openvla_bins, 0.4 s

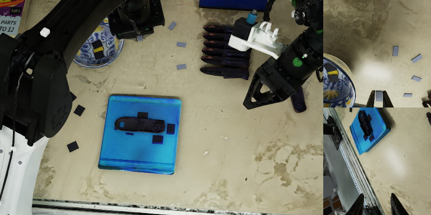R 163 -18 758, -53 56 64, 53 -37 76, 39. L -45 -150 888, 5 29 96, 98 -20 2, 9. Camera 860, -4 -31 -95

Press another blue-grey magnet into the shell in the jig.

128 128 128 128 128 128 106 127 171 118 126 135 145 0
